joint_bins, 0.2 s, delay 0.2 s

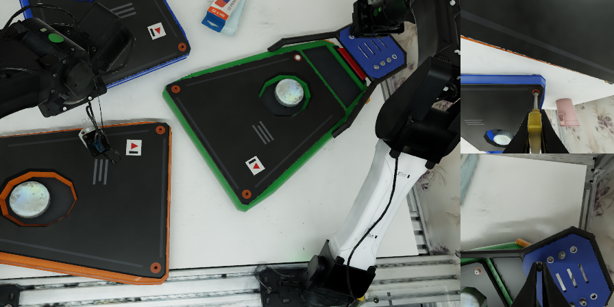R joints -17 136 128 -63 -8 -21, 519 -443 105, 36 4 -93, 10 -100 0, 10. L joints -36 104 79 -54 -25 118, 346 138 106, 41 23 -88, -48 88 1, 12. Camera -11 -5 735, 35 -20 -92, -7 -98 19

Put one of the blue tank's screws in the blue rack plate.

128 128 128 128 128 128 12 128 128 128 128 128 128 0
